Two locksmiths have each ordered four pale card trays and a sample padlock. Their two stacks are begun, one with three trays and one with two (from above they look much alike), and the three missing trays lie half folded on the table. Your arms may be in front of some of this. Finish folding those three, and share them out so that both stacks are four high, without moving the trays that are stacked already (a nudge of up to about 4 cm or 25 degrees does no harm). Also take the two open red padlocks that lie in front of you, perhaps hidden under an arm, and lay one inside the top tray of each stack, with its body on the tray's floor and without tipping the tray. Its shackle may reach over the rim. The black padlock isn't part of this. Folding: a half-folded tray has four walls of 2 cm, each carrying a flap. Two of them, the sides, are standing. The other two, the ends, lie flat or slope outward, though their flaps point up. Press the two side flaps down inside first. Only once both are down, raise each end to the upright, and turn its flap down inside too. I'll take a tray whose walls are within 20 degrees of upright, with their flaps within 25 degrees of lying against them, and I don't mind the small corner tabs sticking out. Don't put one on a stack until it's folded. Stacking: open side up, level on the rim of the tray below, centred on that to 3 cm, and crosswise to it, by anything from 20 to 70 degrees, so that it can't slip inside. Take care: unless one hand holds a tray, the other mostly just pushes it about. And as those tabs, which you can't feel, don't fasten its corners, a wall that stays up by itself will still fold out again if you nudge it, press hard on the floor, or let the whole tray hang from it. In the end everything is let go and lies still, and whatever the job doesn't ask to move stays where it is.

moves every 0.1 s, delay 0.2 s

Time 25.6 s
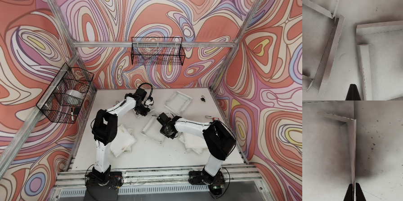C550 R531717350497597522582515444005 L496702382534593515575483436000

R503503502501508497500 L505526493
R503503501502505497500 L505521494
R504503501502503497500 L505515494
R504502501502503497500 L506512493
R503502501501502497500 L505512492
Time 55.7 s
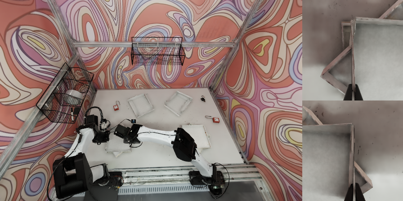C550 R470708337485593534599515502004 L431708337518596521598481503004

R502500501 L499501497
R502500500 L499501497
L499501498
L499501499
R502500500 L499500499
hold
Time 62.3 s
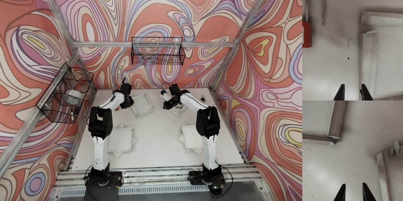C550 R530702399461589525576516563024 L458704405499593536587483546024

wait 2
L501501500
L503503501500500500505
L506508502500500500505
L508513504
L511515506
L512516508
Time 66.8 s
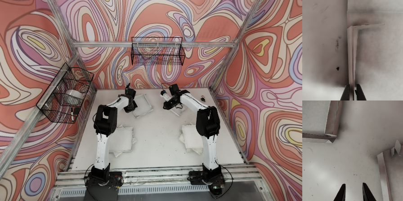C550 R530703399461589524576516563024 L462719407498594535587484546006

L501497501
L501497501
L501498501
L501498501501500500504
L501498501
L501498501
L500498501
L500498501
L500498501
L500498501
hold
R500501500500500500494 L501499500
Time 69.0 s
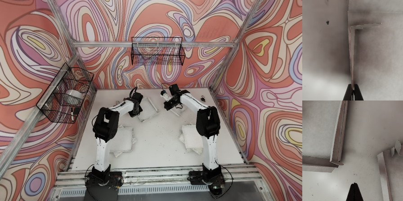C550 R531703399461589524576516563000 L475715393497593535585484549005

R498505500 L528505459500487501500
R497511499 L522506463499488501500
R497518499 L517507467499488502500
R497522498 L509509473498490503500
R495522498 L504509478498491503500
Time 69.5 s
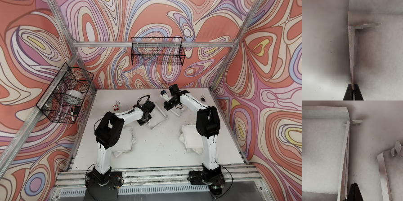C550 R531704399461589525576516563000 L491715377496593537581481556005

R492519497 L498510485498493504500
R489516495 L494510489497495504500
R486512494 L492509492497497504500
R486508493 L491509493497498504500
R487507493 L491509494497499504500
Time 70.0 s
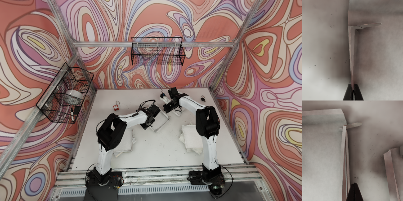C550 R529710397461589524576516563000 L495716371494593538576480562005

R490506493 L492508495497499504500
R492506494 L494506496498499504500
R493504496 L494506496498499504500
R494503498 L494506496498500504500
R495502498 L495506496497500503500
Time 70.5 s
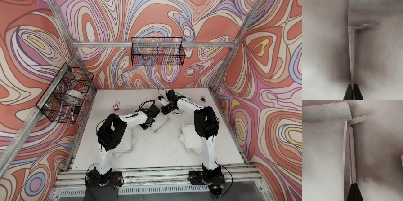C550 R526713395461589524576516562000 L494717370493593537575481563005

R496502498 L497506497498500502500
R497502498 L498505497
R497501498 L499505498
R497501498 L499505499
R497501498 L499505499
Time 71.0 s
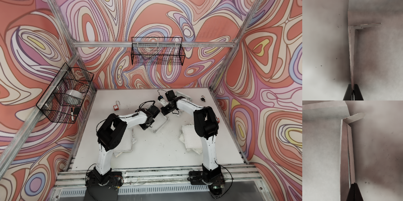C550 R526713395461589525577516562000 L493717370491593537575482563005

R497500498 L499505499
R498500499 L499504499
L499503499
hold
hold
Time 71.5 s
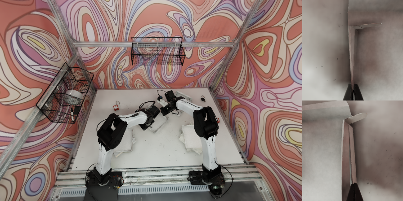C550 R525713394461589525576516563000 L493718370491593536576483563005

hold
hold
hold
R500500501500500500537
R499500501500500500537
R498500501500499501522
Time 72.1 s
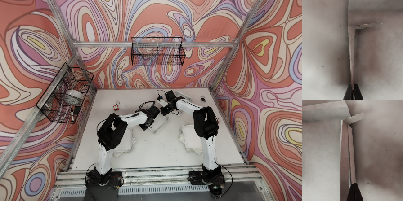C550 R525713394462589525577516562014 L493718369490593535576484563005

R497500500 L504498504
R496500501 L504498503
R494501503499498501500 L503499502
R493502504499497501500 L503499501
R492503506499496501500 L502499501
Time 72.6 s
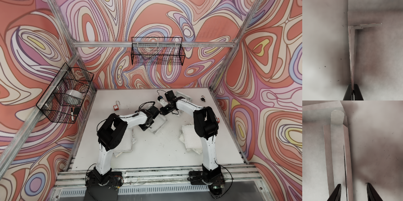C550 R525713395462589525577515562036 L492718369490593535576484564005

R492508504498496501500
R494516500496496500500 L502499501
R495524497495496499500 L502499501
R496528497495496499500 L502498501
R497528497495496499500 L501498501
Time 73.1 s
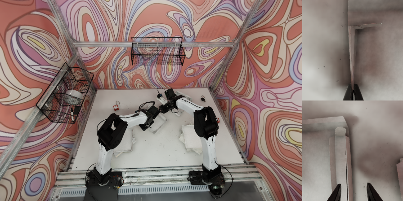C550 R524710397460587528576514564036 L493718369490593535576484564005

R497528498495497500500
R497526499496497500500
R498526499496497500500
R498524499496498500500
R499524498495498500500
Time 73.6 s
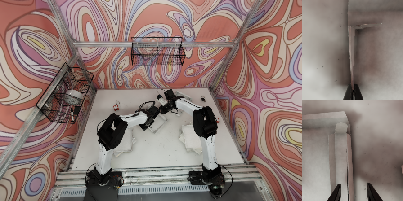C550 R523712397461588527575514564036 L493718370490593536575483563005

R499524498495498500500
R499524498495498500500
R499523498495498500500
R499523498495498500500
R499519498496498500500
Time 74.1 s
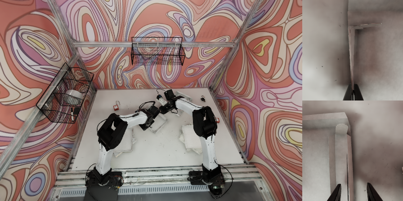C550 R523713397460588527575514565036 L493718370491593536575483563005

R500510500
R500504500
hold
R499497500
R500497500
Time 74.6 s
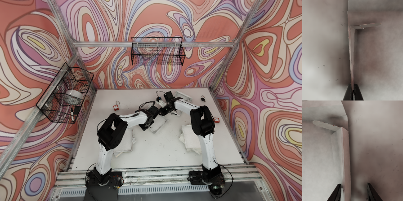C550 R523719397460589523574517565036 L493718369490593535575484564005

R500498500
hold
hold
hold
hold
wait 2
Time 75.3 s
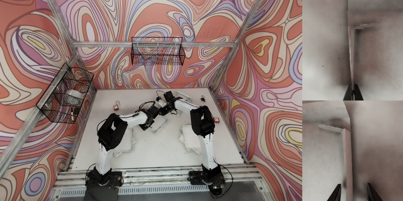C550 R523718397460589523574517566036 L493718369491593535576484563005

hold
R501499500500500500494
R501499500500500500494
R501499500500500500488
R500499500501500500488
R500499500501500500488
R500499500501500500488
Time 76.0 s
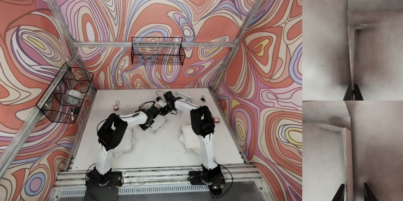C550 R523719397460589522574517565021 L493718369491593535576484563005

R500499501501500500490
R501499501501500500493
R501499501501501500495
R501499501501501500495
hold
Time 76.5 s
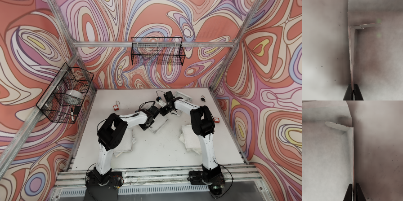C550 R523719397460589522573517566005 L493718370491593535576483563005

hold
R501499501500501500504
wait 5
R499499500501500499500 L501500499500499500500
R498499501501499499500 L501500499500498500500
R497499502502496498500 L502500498500495500500
R495499503503493497500 L503500496500493500500
R492499504504489496500 L505501495500488500500
R489499504505486495500 L506504493499485500500
R486503504505483495500 L507506490498482500500
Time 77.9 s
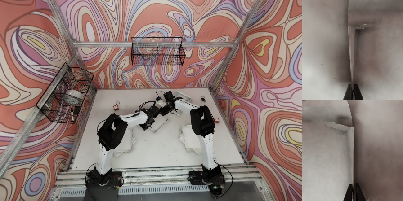C550 R523718397460589523571514569005 L494716370490593536574482565005

R484509502505480494500 L508510487497480500500
R483513501504480494500 L508510486497479499500
R484512500503480494500 L509510487497480499500
R485510499503482495500 L507509488498482499500
R486510498502485496500 L506509489498484499500
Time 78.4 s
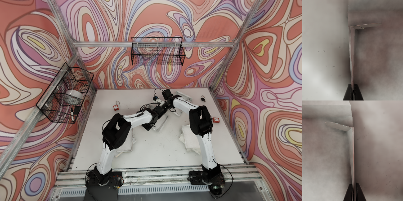C550 R520716401461589524557503582005 L497716368482592534560483578005

R488511496500488497500 L505509490498488499500
R489512496499490498500 L503509492497490499500
R491512496498493499500 L502509493497493500500
R493512495498495499500 L501509494497495500500
R493511495497496499500 L500510494497496500500
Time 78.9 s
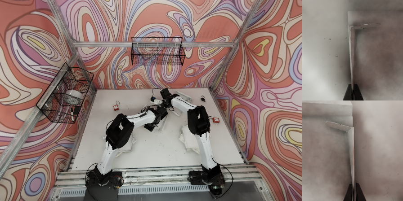C550 R518716402461589524548497588005 L499716366479592532550482585005

R493511495497496500500 L500510495497496500500
R494511495497496500500 L500510495497496500500
R495511495497497500500 L500509495497497500500
R496508495497498500500 L500506496
R498504496 L500502497
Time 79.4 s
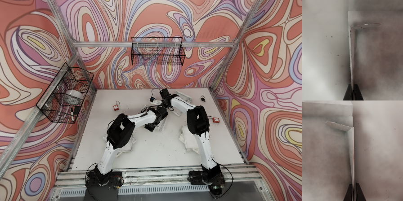C550 R517717401461589523545497589005 L499718366477593530547483587005

R499501497
R500500497
R500501498
R500501498
hold
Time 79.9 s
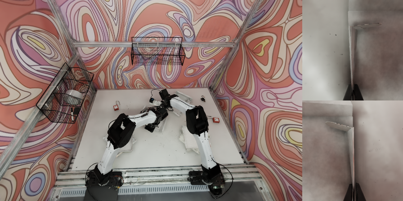C550 R516718401461590521544498590005 L499718365477593529546484587005

hold
R500500499499500500523 L500500501501501500518
R500500499499500500523 L500500501501501500518
R500500500500500500515 L500500501501501500513
R500499502
R500500503
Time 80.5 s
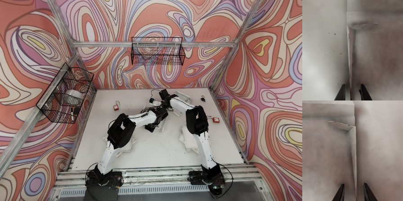C550 R516719400461590519544500590027 L499718365478593529546483587022

R501500503 L498500499
R501498503500500500500 L498498498
R501496503499500501500 L497496498
R501491504497500502500 L497491498
R503488502494500503500 L496486498
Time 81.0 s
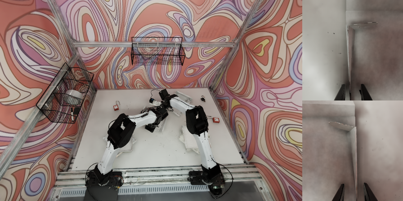C550 R516718400461590520544500590027 L500718365478593529546483587022

R507482501491503504500 L493477497501504501500
R512478498488506503500 L490468497502507500500
R520476495487513502500 L485459499504513500500
R524475492486519502500 L480456502506518499500
R529479485486526500500 L474460508508526499500
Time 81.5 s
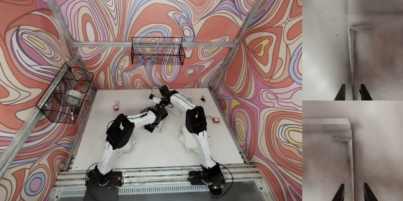C550 R515711403457589517546506589027 L498715364479593530549483586022

R532472484489532499500 L470466515510532498500
R536467480492539498500 L468473525512538496500
R538463482496543496500 L473477531513543494500
R537467482499547496500 L481481539514547491500
R536473482500548495500 L487482545514550489500
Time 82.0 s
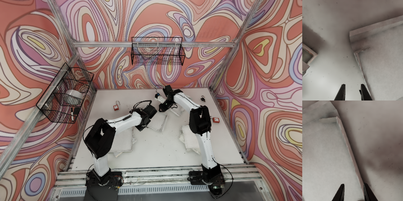C550 R525707394465593512576520562027 L482705365493591541575478562022

R533481477499549496500 L495482551515553487500
R527483473499549496500 L500481553515554486500
R518485469499548497500 L509483553515554485500
R514487468499548498500 L515488553514554484500
R511490471500544498500 L520490550513549484500
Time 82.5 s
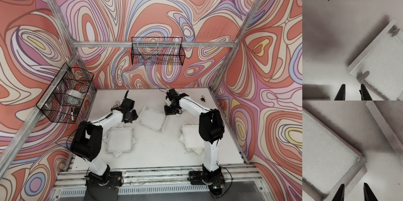C550 R535704383480596518597517516027 L471704379523587543591466522022

R510494474500541499500 L521489544513545485500
R509497480501534499500 L521490532510537487500
R508497484502529499500 L519492523508530488500
R508496491504521498500 L515494512506522490500
R507494497505515498500 L510495507505515492500
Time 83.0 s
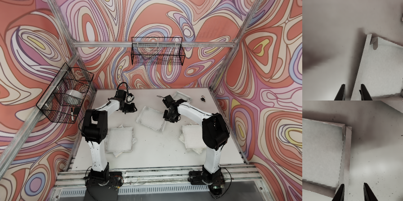C550 R535706370491598518594514470027 L474706396552580530585453475022

R508491501506510498500 L507492505504510494500
R508489503506506498500 L505490507504507494500
R509489502506504498500 L504488508505505495500
R509489502506502498500 L503489508504503495500
R509489502505502498500 L503490508504503495500
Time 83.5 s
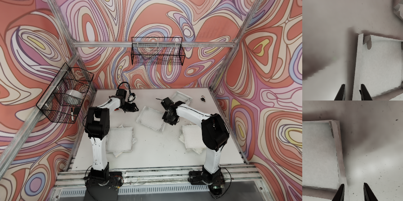C550 R535708368493598518589514457027 L477707397559577523579450463022

R508488502505501498500 L503490508504502495500
R507489502505501498500 L502491507504502496500
R505494501503501498500 L502494505503501497500
R504499500 L502496504502501498500
R501502500 L501497504
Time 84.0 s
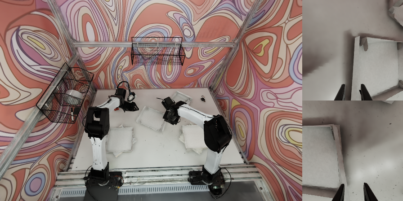C550 R536704369495597523589515456027 L477706398562575523576448461022

R500503500 L500499503
R500503500
R500503499
R500503499
R500502499
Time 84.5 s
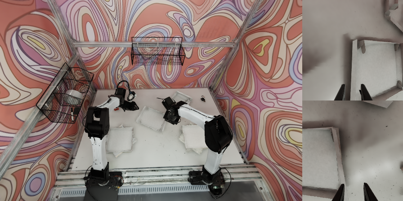C550 R537704369496597523589514456027 L478705399563573524575448460022

R499502500
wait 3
R500503500500500500494 L500504500500499500494
R501504501500500500494 L500507500500499500494
R502506502500500500488 L499514500500497500489
R504509503499500500488 L499523498499496500491
R505512503499500500490 L499528496498495501493
R504515503499500500493 L500528498498495501495
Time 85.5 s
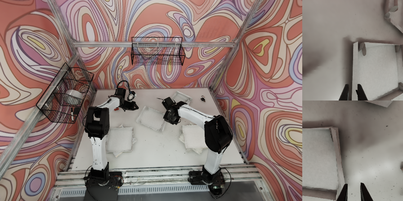C550 R537705369496597524589515456012 L478707400564573526575448459007

R502519503499500500495 L501524500499496501500
R500520504 L503521500500497501500
R498520504 L504518498
R497518505 L505516497
R496515504 L505513497499498502500
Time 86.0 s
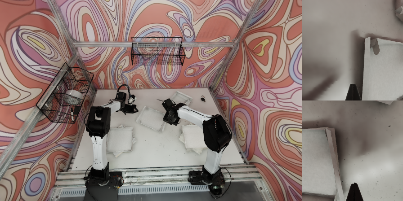C550 R537710369496597523588514456000 L477715399564572527576447462000

R496513504 L506511496499498502500
R498511503 L505510495499498502500
R499510502 L504509494498498502500
R499508501 L502508495498498502500
R500507500 L502506496498498502500
